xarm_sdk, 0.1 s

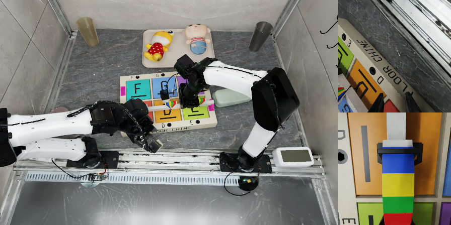R 226 -54 80, -4 25 -97, 99 14 0, 14. L 93 67 101, 15 -52 -84, -63 61 -49, 24. Camera -197 -1 840, 45 1 -89, 2 -100 1
right.set_servo_cartesian([226.4, -53.6, 79.8, 180.0, -14.5, 98.2])
right.set_gripper_position(129)
left.set_servo_cartesian([93.0, 67.5, 101.5, -149.7, -13.7, -142.1])
left.set_gripper_position(217)

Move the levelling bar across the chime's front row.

right.set_servo_cartesian([226.4, -51.8, 77.6, 180.0, -14.6, 97.9])
right.set_gripper_position(0)
left.set_servo_cartesian([93.0, 67.3, 101.6, -149.7, -13.7, -142.1])
left.set_gripper_position(219)
